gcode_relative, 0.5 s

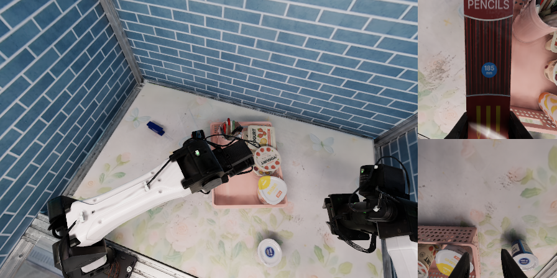R 322 -297 178, 14 1 -99, -93 -34 -13, 36. L 324 65 196, 31 14 -94, 51 -86 5, 44. Camera 153 -2 752, 45 15 -88, 32 -95 0

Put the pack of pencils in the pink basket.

T1 G91 G1 X0.0 Y0.0 Z0.0 A0.0 B0.0 C0.0 S36.2
T2 G91 G1 X17.5 Y-64.5 Z-16.7 A-0.8 B-1.1 C-5.2 S0.0
